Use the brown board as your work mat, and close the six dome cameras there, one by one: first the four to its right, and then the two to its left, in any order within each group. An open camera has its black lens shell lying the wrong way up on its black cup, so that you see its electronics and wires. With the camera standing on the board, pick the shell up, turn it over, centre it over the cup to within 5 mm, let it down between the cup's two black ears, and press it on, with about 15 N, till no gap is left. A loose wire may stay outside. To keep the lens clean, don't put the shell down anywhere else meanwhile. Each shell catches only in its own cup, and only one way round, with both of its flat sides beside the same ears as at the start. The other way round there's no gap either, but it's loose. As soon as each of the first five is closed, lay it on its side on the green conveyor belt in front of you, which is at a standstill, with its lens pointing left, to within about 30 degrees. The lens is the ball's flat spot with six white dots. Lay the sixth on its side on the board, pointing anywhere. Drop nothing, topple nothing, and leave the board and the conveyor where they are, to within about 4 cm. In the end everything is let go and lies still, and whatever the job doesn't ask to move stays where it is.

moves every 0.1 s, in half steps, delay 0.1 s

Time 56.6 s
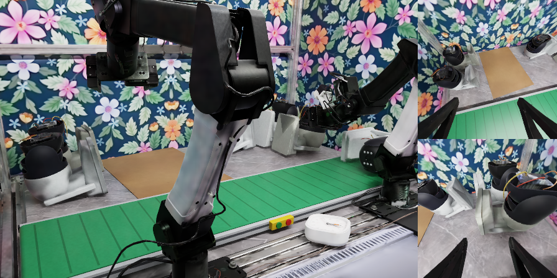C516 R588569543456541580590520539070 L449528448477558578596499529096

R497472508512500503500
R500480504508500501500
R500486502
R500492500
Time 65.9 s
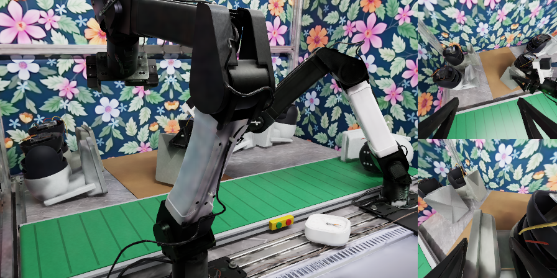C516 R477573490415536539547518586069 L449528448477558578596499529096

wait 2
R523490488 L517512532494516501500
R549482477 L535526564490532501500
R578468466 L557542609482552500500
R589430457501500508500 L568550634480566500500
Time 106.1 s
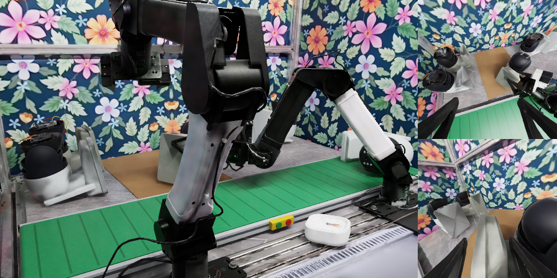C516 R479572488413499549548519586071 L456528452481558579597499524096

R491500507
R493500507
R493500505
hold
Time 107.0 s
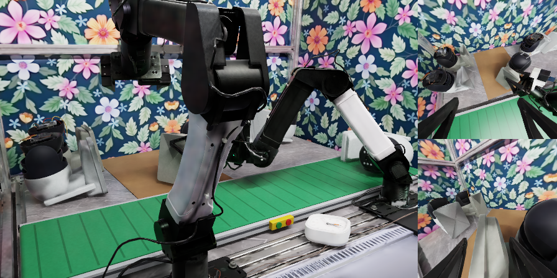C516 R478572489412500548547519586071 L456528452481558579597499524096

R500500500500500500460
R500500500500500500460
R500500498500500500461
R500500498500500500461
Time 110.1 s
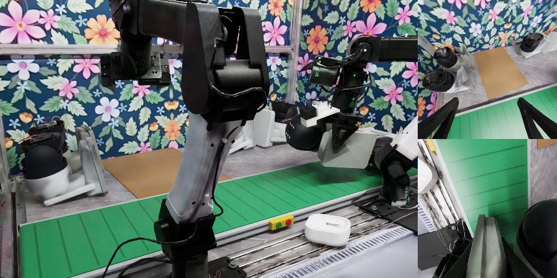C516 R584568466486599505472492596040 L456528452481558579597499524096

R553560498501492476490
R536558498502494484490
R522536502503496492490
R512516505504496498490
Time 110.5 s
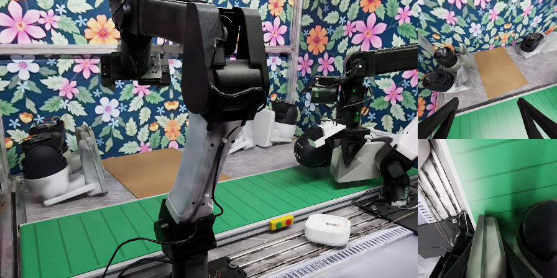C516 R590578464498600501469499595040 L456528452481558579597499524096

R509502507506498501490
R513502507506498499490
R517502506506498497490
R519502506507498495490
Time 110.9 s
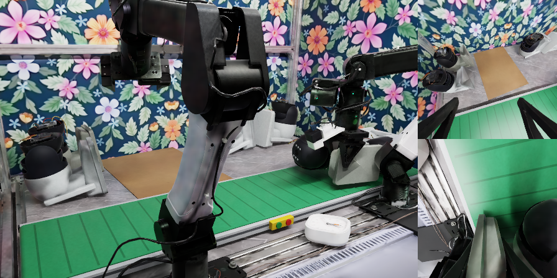C516 R589579464496600501468498595040 L456528452481558579597499524096

R519502506505498494490
R517500506505498494490
R514510505505500494490
R510518505505500494490
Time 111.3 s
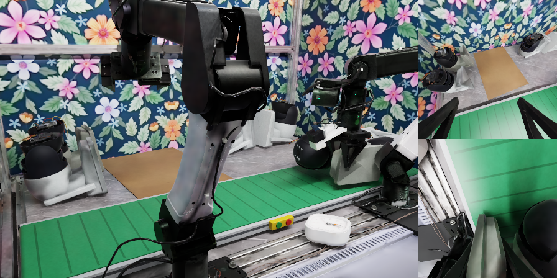C516 R591579464497600502467497594040 L456528452481558579597499524096

R506524503
R498526502
R492516503
R492508503
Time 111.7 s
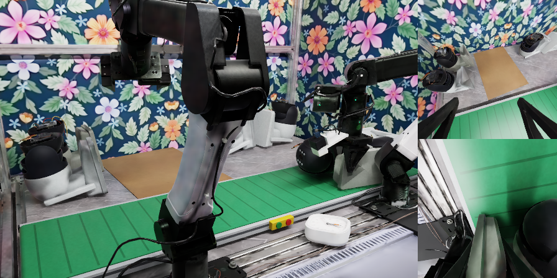C516 R593583465500600503467497594040 L456528452481558579597499524096

R490502501500502504531
R492502501500502504531
R492502499500502504527
R495504493
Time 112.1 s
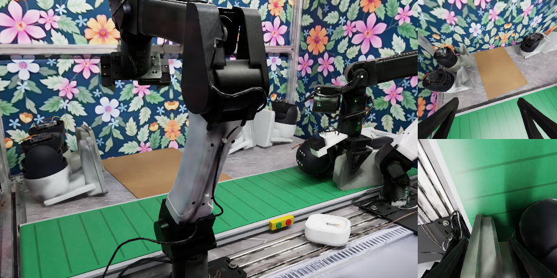C516 R592583466499600506467494594069 L456528452481558579597499524096

R497504490494500499500
R499504490494500499500
R501504490494500497500
R501504492494502499500
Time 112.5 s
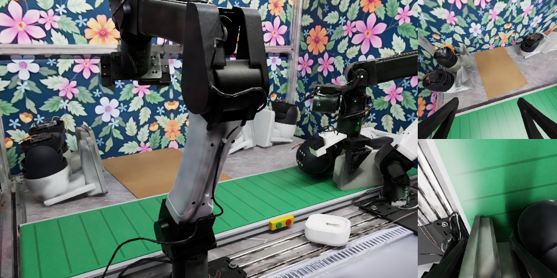C516 R592583466498600506467494594069 L456528452481558579597499524096

R501504494
R502502496
R502502496
hold
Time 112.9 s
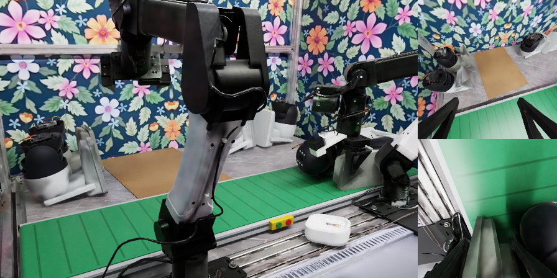C516 R591583465498600504467496594069 L456528452481558579597499524096

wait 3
R502470500
R502440500
R498406502502500504500
R500388500
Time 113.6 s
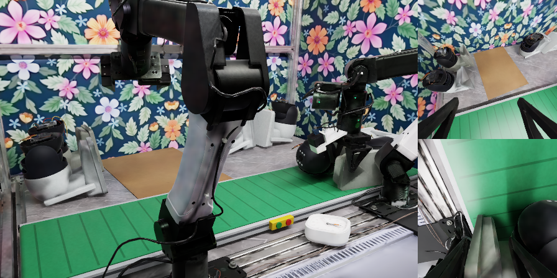C516 R591579465497600504467495594069 L456528452481558579597499524096

R499386528503516510500
R496390558502534518500
R491416606503548528500
R482442633502548536500
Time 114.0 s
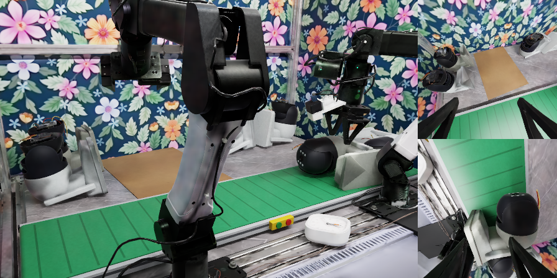C516 R589561472488599507483491598069 L456528452481558579597499524096

R474470652506542543500
R456478664511534551500
R443484675518530558500
R436482684522532561500
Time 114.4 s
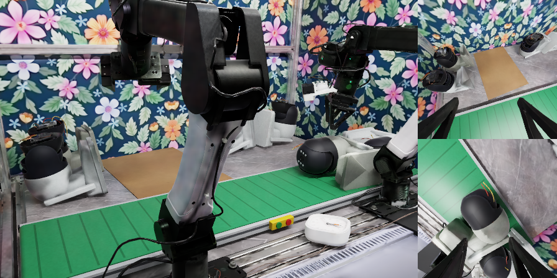C516 R589559495476596511519493598069 L456528452481558579597499524096

R436478690527536563500
R437480694527540563500
R441480699527546565500
R443480699527550565500
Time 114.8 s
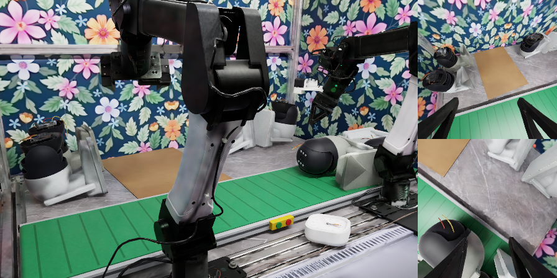C516 R583562521457587524542496590069 L456528452481558579597499524096

R446478701527554567500
R448474706529556567500
R453466698529556565500
R458460689530554561500
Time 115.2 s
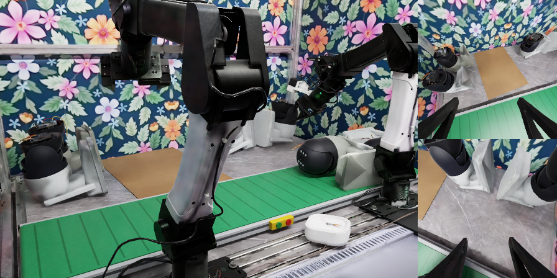C516 R577567548446573542566506575069 L456528452481558579597499524096

R465450657529546553500
R476438636530538543500
R483424601531528531500
R488420573530518521500
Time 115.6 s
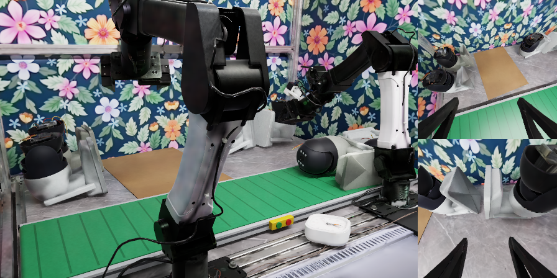C516 R572572566443561555578520559069 L456528452481558579597499524096

R493430550527510513500
R496440540523506508500
R496444536524504505500
R496446534522504504500
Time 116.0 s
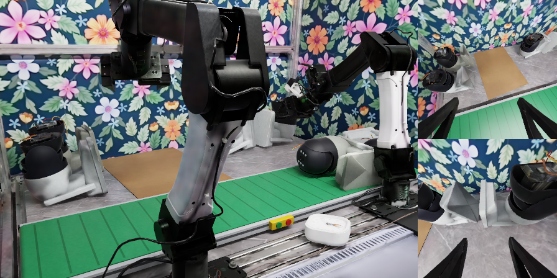C516 R572568570443556560580522556069 L456528452481558579597499524096

R497454530520504504500
R496468520514502503500
R499486510508500501500
R500494504
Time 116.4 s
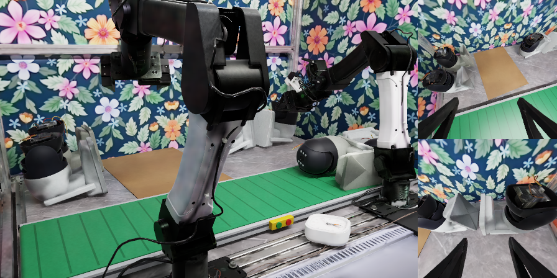C516 R571563574443550565581519556069 L456528452481558579597499524096

hold
hold
hold
R500504498
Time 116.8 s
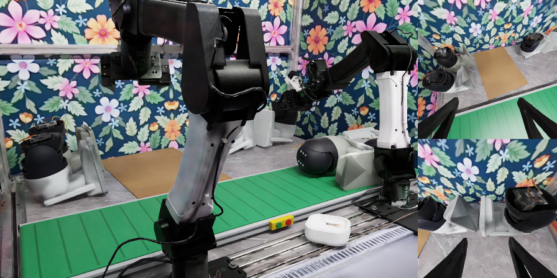C516 R571562574443549566581519556069 L456528452481558579597499524096

R500504498
R500504498
hold
R500504498
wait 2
R486516515
R475528530
R461538546
R454536553
R448526553
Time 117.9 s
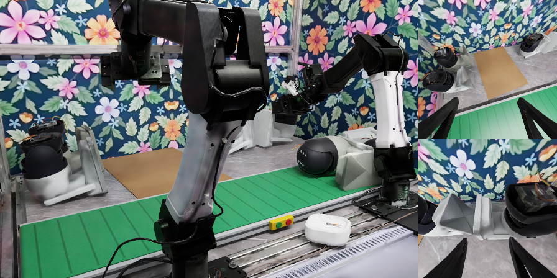C516 R569568579443551565581519556069 L456528452481558579597499524096

R450520555
R459514546506502505500
R466512541
R477504524
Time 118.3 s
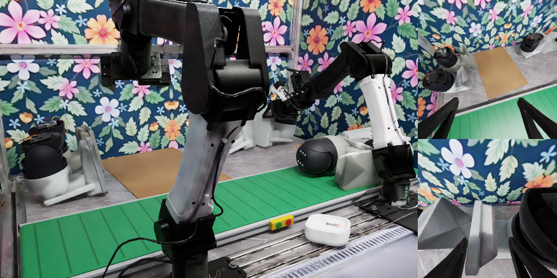C516 R561574587443551565580518557069 L456528452481558579597499524096

R487496513
R493492505
R494492503
R494492503
R494492503
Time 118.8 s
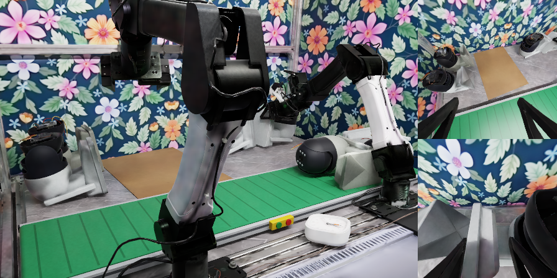C516 R560575589443550565580518557069 L456528452481558579597499524096

R494494503
R496494502
R496496502
hold
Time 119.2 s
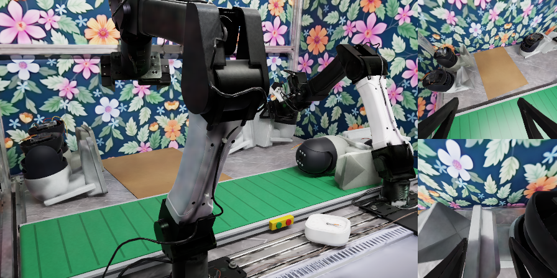C516 R559574590443549566581519556069 L456528452481558579597499524096

hold
hold
hold
R500500500500498500460
R500500500500498500460
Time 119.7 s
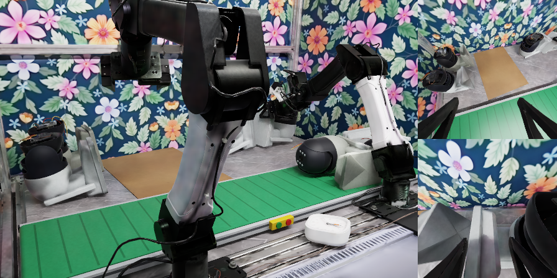C516 R559574590443549566581519556060 L456528452481558579597499524096

R500500500498498500460
R506502501498500498461
R506504501498500498461
R504504498500500498461
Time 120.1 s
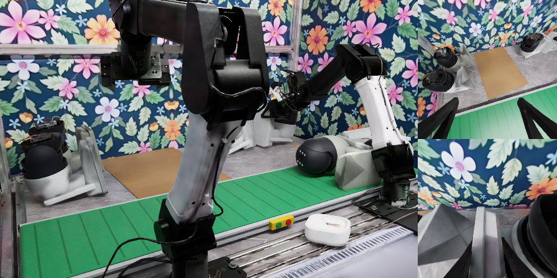C516 R558573589442548565580519557040 L456528452481558579597499524096

R502504498
hold
hold
hold
R502504498
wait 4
R499474506508500499490
R497446512516498502490
R497424512523500494490
R497402512529500489490
R501378510534502481490
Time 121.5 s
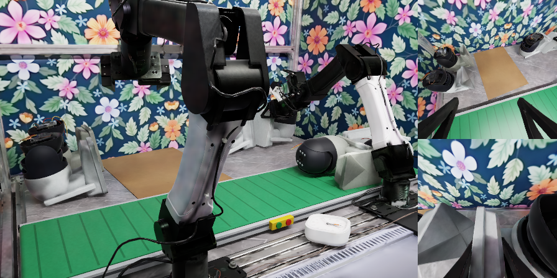C516 R558574589442549565579517558040 L456528452481558579597499524096

R511354509541506476490
R530322485540506482490
R544288462539504490490
R546256430540500500490
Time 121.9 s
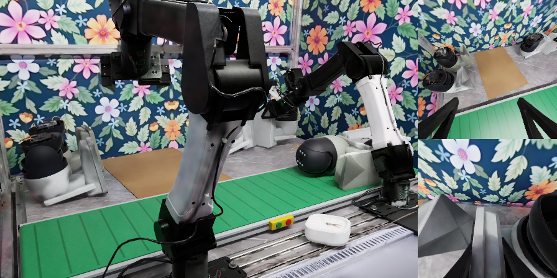C516 R559572586448556564580505560040 L456528452481558579597499524096

R542246406540496506490
R523272382533492510490
R500304367527490509490
R465348357521486508490
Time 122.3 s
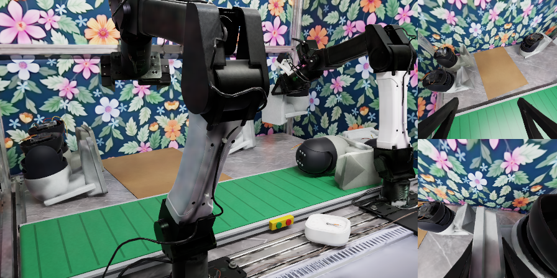C516 R565544572448551569579499561040 L456528452481558579597499524096

R435376350517484508490
R409398352515482512490
R402408361512486515490
R400418377514490518490
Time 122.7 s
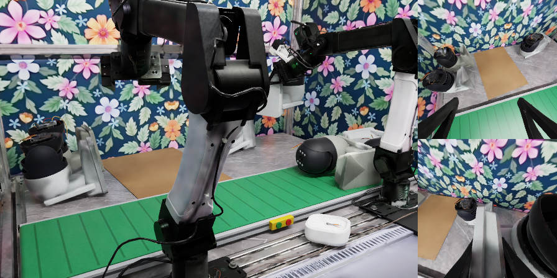C516 R553534547440552561571498571040 L456528452481558579597499524096

R397424389514494520490
R394434398516496522490
R389438408516498524490
R384448419514500524490
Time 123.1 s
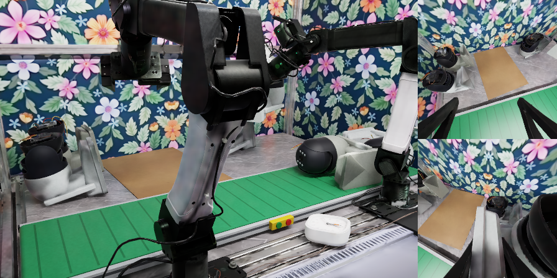C516 R533534524434554552560498580040 L456528452481558579597499524096

R372458432513502526490
R361458441513502530490
R355440444514500536490
R349426448516500542490
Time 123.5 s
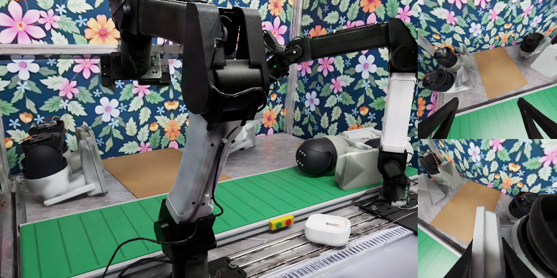C516 R514546507434561543552496585039 L456528452481558579597499524096

R346422450515500546490
R348432454513500546490
R354446456511498543490
R380456471506500541490
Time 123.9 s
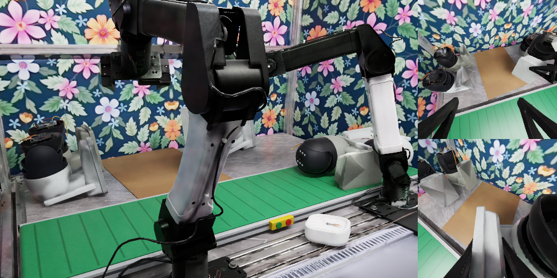C516 R491554494429559538544496590039 L456528452481558579597499524096

R405458484504500543490
R442456500489504543490
R459454506479506546490
R471456505473506543490
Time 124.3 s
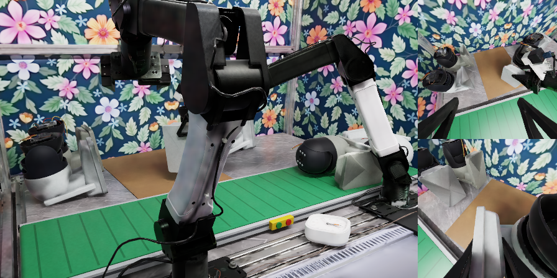C516 R481565488427559533541500591039 L456528452481558579597499524096

R477466506474506539490
R479452512482508534490
R474438513490506533490
R471424511496506534490
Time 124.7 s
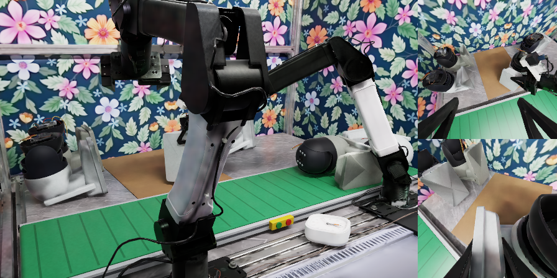C516 R481571487425561527543512590039 L456528452481558579597499524096

R471418511500504534490
R472420513503506532490
R474422513503506530490
R477426512503504528490
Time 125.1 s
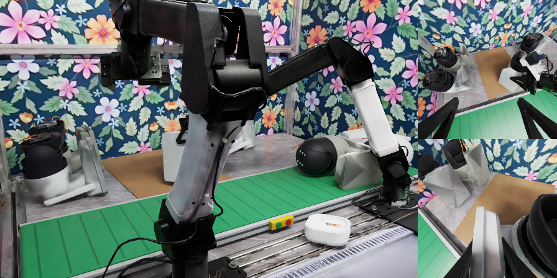C516 R480570487424559526543515589039 L456528452481558579597499524096

R481432512503504524490
R485458510504502523490
R487486507504502517490
R492514503505502513490
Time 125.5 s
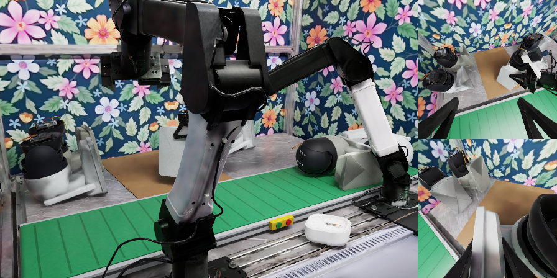C516 R478566488420553527543518589039 L456528452481558579597499524096

R498542502503500506490
R500550500
R498550500
R496538502
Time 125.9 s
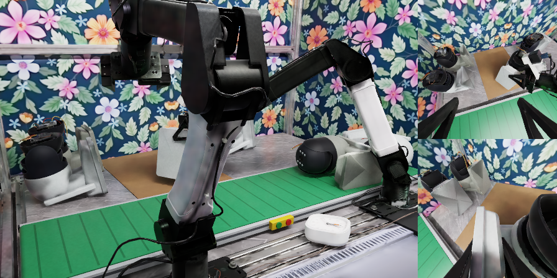C516 R478569488418550528542520589039 L456528452481558579597499524096

R496530502
R498524502502500498531
R498524500500500498531
R500528500500500496528
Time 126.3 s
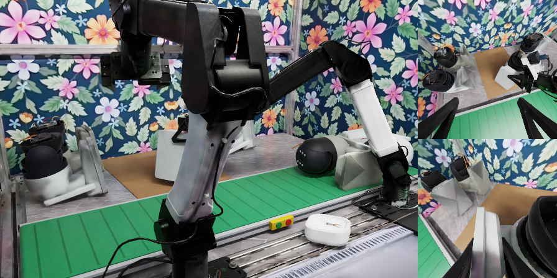C516 R477568489416546529541520589055 L456528452481558579597499524096

R510550497497500486500
R515558496496500481500
R515558496496500481500
R515556496496500481500
R515556496496500481500
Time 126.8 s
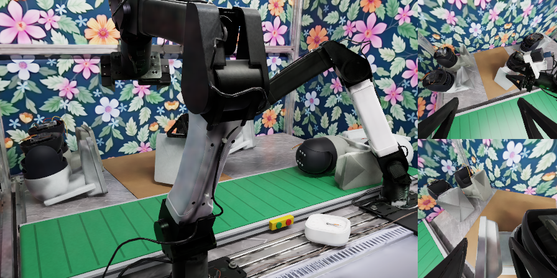C516 R476566489414542530541520589069 L456528452481558579597499524096

R513552495496500483500
R513546495496500485500
R506524497497500492500
hold
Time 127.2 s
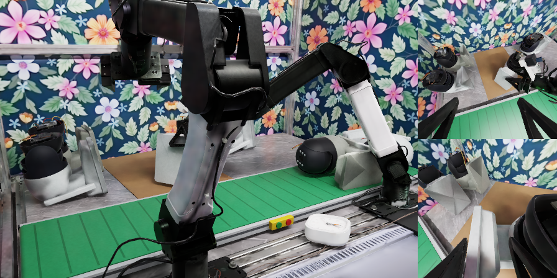C516 R478574489418550529542518589069 L456528452481558579597499524096

R496484500
R494480499499500508500
R494480499499500508500
R494480499499500508500
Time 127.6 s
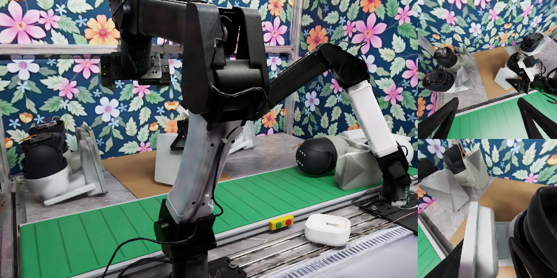C516 R478575489419552529543518589069 L456528452481558579597499524096

R494480499501500506500
R494480499501500506500
R494482499501500506500
R494482499
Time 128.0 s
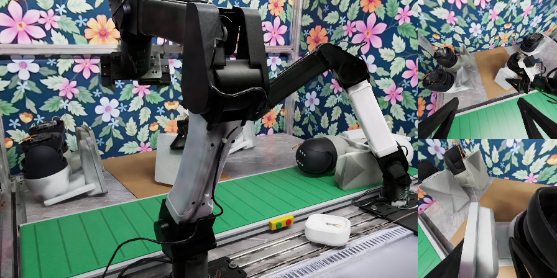C516 R478575489419551529543518588069 L456528452481558579597499524096

R496484500
R498488500
R498488500
R498488500
